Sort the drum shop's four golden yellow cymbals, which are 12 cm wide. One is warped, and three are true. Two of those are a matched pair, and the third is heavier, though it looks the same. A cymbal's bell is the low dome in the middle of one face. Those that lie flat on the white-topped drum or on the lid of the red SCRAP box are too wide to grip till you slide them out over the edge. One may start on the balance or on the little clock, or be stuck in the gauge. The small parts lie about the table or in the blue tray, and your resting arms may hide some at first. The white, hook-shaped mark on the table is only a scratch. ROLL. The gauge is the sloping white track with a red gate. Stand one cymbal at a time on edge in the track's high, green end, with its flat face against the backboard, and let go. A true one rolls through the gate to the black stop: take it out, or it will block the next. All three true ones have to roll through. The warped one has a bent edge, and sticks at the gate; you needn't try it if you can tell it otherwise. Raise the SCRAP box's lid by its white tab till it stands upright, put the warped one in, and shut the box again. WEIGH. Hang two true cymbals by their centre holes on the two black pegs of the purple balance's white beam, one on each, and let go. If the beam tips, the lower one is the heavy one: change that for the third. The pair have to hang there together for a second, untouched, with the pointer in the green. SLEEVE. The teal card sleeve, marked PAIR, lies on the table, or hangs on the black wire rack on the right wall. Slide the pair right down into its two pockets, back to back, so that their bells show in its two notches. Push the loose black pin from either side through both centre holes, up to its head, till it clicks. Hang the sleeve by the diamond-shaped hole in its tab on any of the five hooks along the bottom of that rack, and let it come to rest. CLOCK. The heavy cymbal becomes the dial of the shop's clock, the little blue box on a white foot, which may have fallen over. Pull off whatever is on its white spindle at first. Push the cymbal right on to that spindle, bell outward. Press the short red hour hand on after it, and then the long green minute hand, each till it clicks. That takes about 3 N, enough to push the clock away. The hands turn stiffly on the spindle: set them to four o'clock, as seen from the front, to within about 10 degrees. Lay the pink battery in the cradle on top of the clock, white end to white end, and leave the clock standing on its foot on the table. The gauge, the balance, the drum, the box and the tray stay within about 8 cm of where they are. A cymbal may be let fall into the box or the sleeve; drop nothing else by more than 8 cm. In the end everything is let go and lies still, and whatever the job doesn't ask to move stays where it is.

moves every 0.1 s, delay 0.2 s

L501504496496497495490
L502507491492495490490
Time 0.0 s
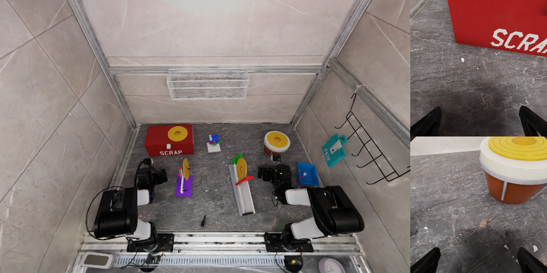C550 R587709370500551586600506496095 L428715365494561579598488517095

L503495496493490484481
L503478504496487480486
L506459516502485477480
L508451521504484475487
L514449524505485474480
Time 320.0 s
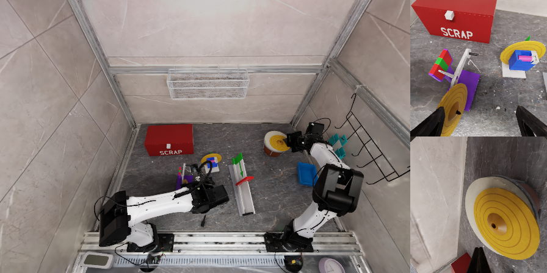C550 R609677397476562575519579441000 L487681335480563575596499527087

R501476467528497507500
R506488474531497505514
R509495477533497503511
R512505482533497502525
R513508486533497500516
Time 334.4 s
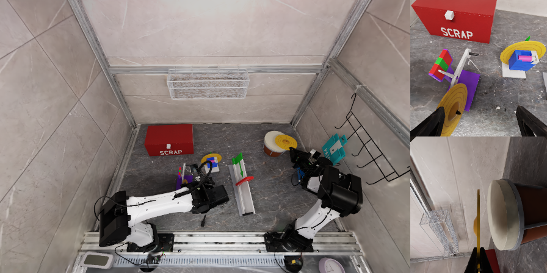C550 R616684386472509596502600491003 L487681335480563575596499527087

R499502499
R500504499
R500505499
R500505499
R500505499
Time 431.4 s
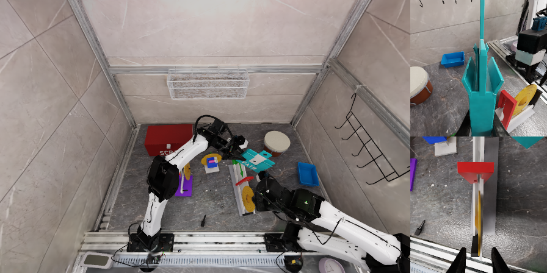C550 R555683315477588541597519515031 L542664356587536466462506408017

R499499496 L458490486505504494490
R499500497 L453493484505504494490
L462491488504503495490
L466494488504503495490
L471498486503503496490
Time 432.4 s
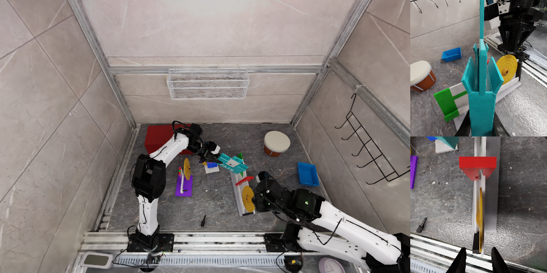C550 R554682314476589539597520515031 L518669355588532466459518411017

L489491491497500498490
L488493492496499499490
L488493492496498499490
L489495492495498500490
L489494492495499500490
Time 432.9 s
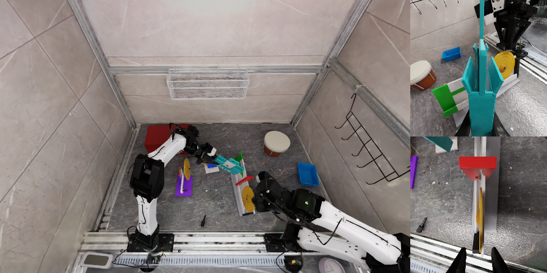C550 R554682314476589539597520515031 L515671354589532467459520411017

L492490494497499499490
L493489494497499499490
L495489493496499499490
L495488493496499499490
L495488493496499499490
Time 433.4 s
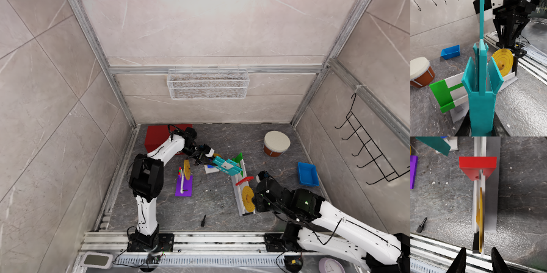C550 R554682314476589539597520515031 L513673354589532467460519410017

L495488494497499499490
L496489494497499500490
L497492495
L499496497
hold
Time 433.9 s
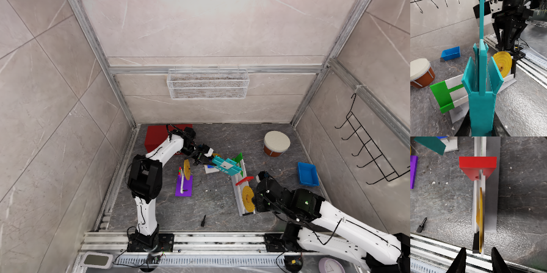C550 R554682314476589539597520515031 L512670352589530467461518410017

hold
hold
hold
hold
hold
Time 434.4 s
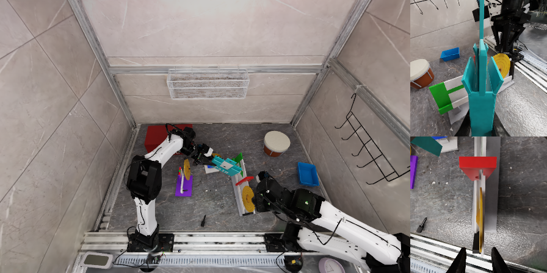C550 R554682314476589539597520515031 L512670352589530467461517410017

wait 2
R499501502501500501500
R498501503
R498503505
R497504507501501501500
R496507507
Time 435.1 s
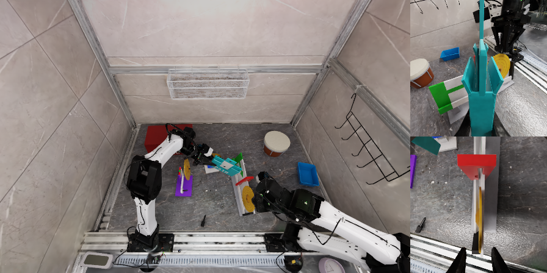C550 R554683314476589539597520515031 L512670352589530467461516409017

R496508507
R496508508
R495508508
R495507508
R495508507
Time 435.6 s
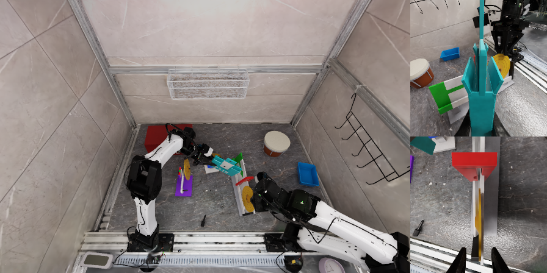C550 R554687316476589540597520514031 L512670352589530467461516409017

R496506505501500501500
R497506504
R497503503
R498501503500500501500
R498499502
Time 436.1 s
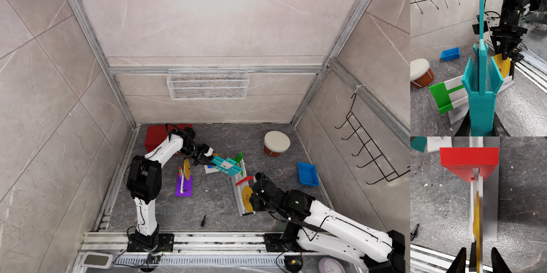C550 R553690317477589540597519513031 L512670352589530467461517409017

R498499502
R498499502
R498499502
R498499502500499501469
R499499501500499500469
R499499500500499500489
hold
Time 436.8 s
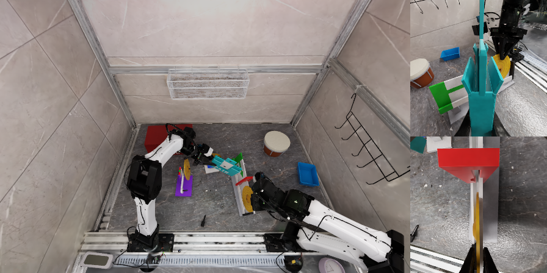C550 R553690318476589540597520514003 L512670352589530467461516409017

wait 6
R501499499
R503499498499500499498
R503497497
R504494495498500498498
R506488493498501497498
R508484491498501497498
R508478489498502497498
R508474487497501497498
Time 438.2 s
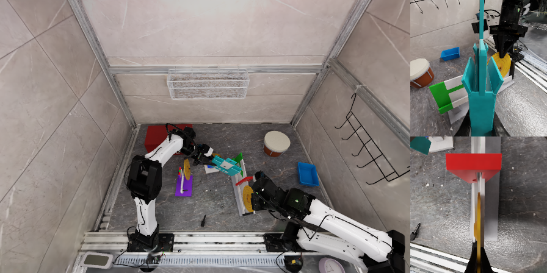C550 R553688317477589539597519514003 L512670352589530467461516409017

R510468486497501497498
R512465485496500497498
R511461489499501499498
R508458493500502502498
R505467496501502503498
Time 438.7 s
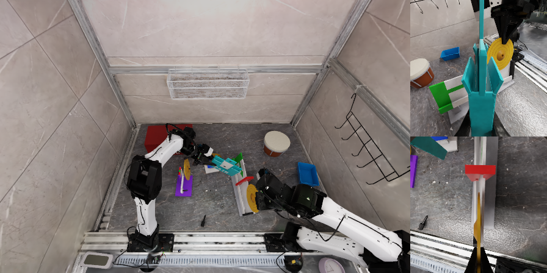C550 R555674313479590538597517515003 L512670352589530467461516409017

R502476499501502503498
R502488499
R501494499
R500496500
R499496501501502502498
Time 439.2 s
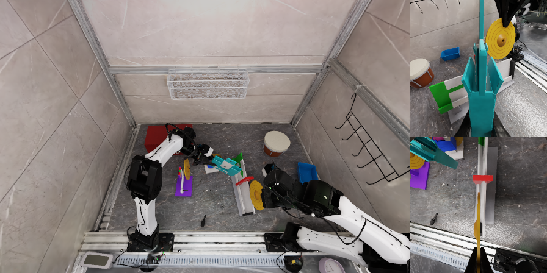C550 R556665312477589539597519516003 L512670352589530467461516409017

R498495501501502503498
R498495502501502503498
R498495502502502503498
R498496502
R498498501
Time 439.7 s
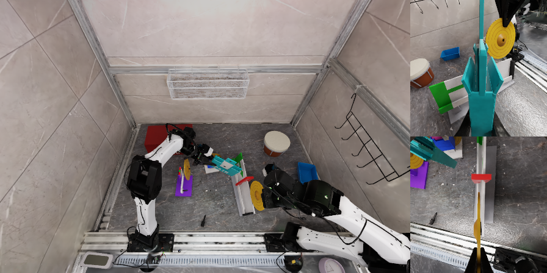C550 R557665312477589539597519515003 L512670352589530467461516409017

R498498502
R498498502
R499499503
R500499502
hold
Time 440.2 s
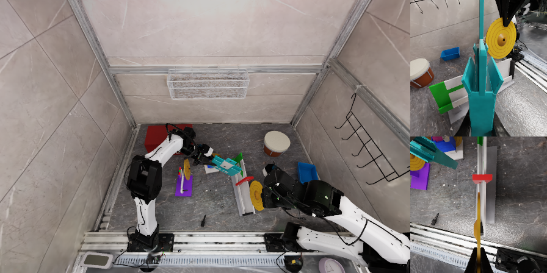C550 R556664312476589539597520514003 L512670352589530467461516409017

hold
hold
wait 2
R499497498501496500498 L502501499503500498490
R498495496501493500498 L505502498505500496490
R496490493504486499498 L504506488504501497490
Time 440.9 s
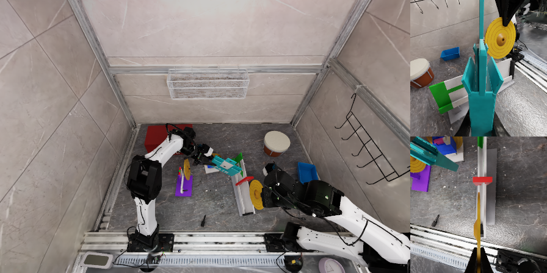C550 R556664313476588540597520514003 L512670352589530467461517410017

R495487490506479499498 L502505478501501497490
R496487489507475497498 L502496480501501497490
R497489490507473495498 L503489486503501497490
R493488490507472494498 L503487493503501497490
R490486490507471495498 L502490493502501497490
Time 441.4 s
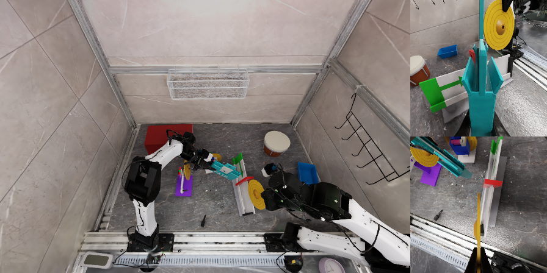C550 R555660311469585542593518531003 L512675349590530467461517409017

R485483490508470496498 L502491493
R482481491509470497498 L502491493
R477478492511470500498 L502491493
R474475494513471502498 L501493495
R471472497515472506498 L501496497
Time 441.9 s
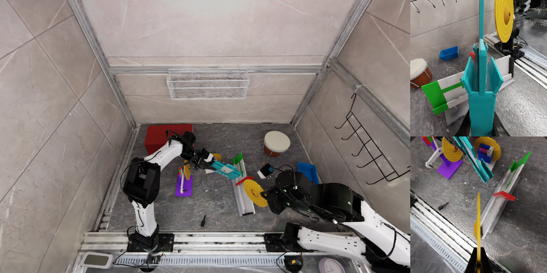C550 R551652309458580542577508563003 L513673348590530468461520410017

R468469500516473509498
R466469503517475511498
R466467504519476514498
R467467507520478516498
R468469509521479517498
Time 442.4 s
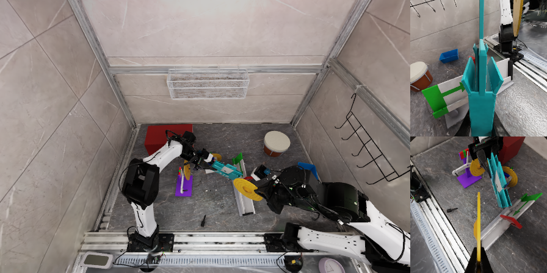C550 R544644309443571542558499581003 L513672347590528467461521410017

R470474511522481518498
R470476513523482518498
R473484516522483518498
R476489518522485517498
R481496514516486513498
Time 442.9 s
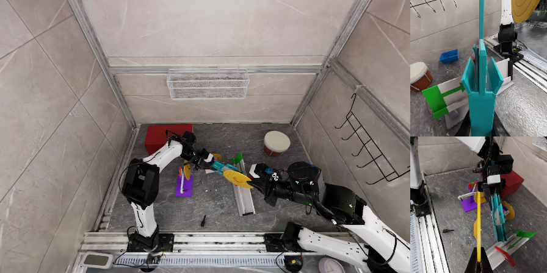C550 R536637316425547546545486588003 L513672347590528467461521410017

R484498509512486510498
R489494508508488508498
R493495509506491506498
R494496508504493504498
R494499506503493503498
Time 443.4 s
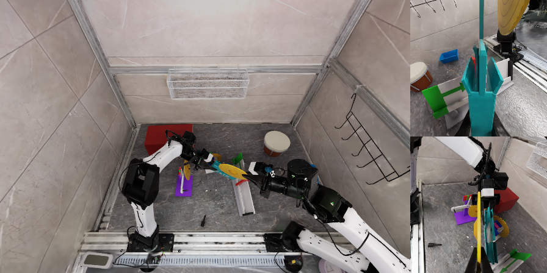C550 R534639323419536547542479588003 L513672347590528467461521410017

R494501503502493502498
R495502503501494502498
R496503503501495502498
R497503504501496501498
R498504504500497501498
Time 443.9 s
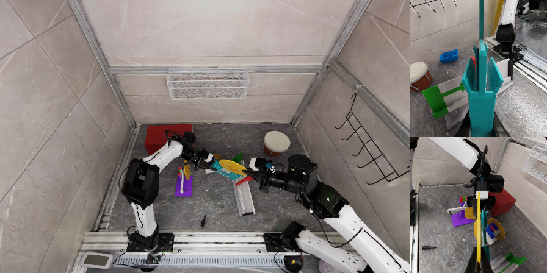C550 R535638327418534547542478588003 L513672347590528467461521410017

R497503503500497501498
R496502500501496502498
R496501500501496502498
R496501500501496502498
R495501500501496501498
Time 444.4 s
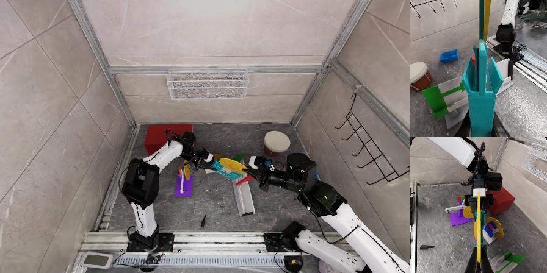C550 R535640328419535547542479588003 L513672347590528467461521410017

R496501500501496501498
R496500499501497501498
R497500499501497501498
R498500498
R498501499
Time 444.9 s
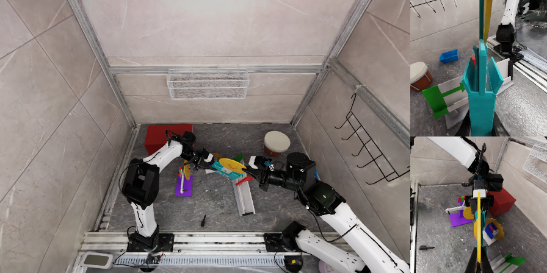C550 R535640329418534546541479589003 L513672347590528467461521410017

hold
hold
hold
hold
hold
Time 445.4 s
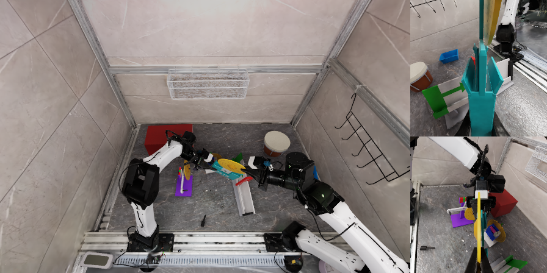C550 R534640329417533545539478589003 L513672347590528467461521410017

R500500500
R501501501
R501501503
R502502504
R502503505
R502502504
R501501503
R501500502
R501500502
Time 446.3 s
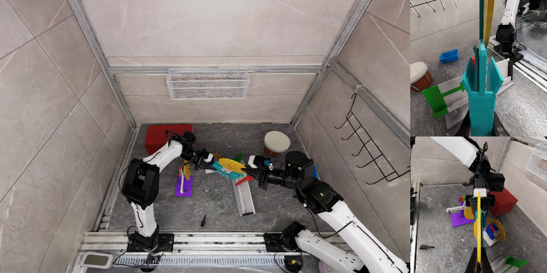C550 R535641330417534544539479590003 L513672347590528467461521410017

R501500502
R501500503
R501501503
R500501503
R500502503
R500502504500501499498
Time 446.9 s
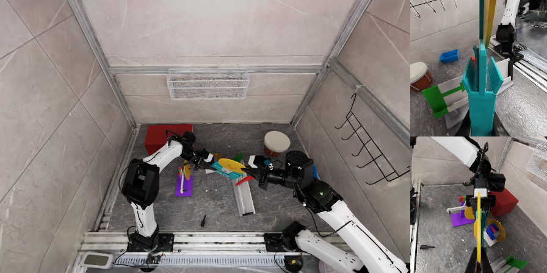C550 R535641330417534544539479590003 L513672347590528467461521410017

R500503504
R500503504
R500502504499502499498
R501502503
R500502504
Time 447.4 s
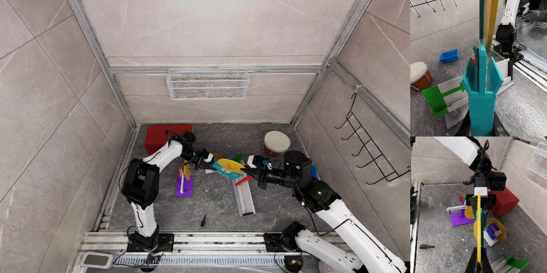C550 R534642330417535543538480590003 L513672347590528467461521410017

R501502504
R500503504499501498498
R500504505
R499503506
R499502506501502500498
